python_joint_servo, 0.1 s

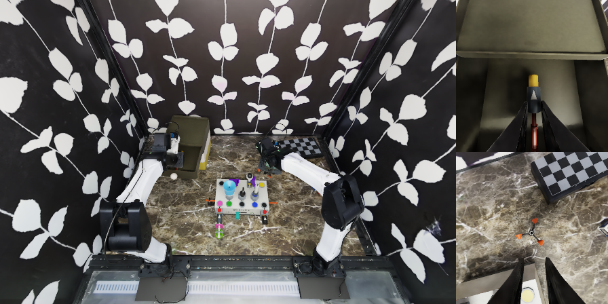R joints 31 107 85 -46 21 42, 406 -144 132, 48 -14 -87, -29 -96 -1, 32. L joints 0 88 70 -35 6 3, 409 289 184, 60 -11 -79, -10 -99 6, 21. Camera -118 68 886, 63 -1 -77, 0 -100 1
right.servo_j([0.538, 1.860, 1.480, -0.803, 0.367, 0.737])
right.gripper.move(0.032)
left.servo_j([0.002, 1.538, 1.226, -0.610, 0.101, 0.058])
left.gripper.move(0.021)

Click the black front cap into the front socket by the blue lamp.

right.servo_j([0.525, 1.941, 1.477, -0.730, 0.380, 0.756])
left.gripper.move(0.006)
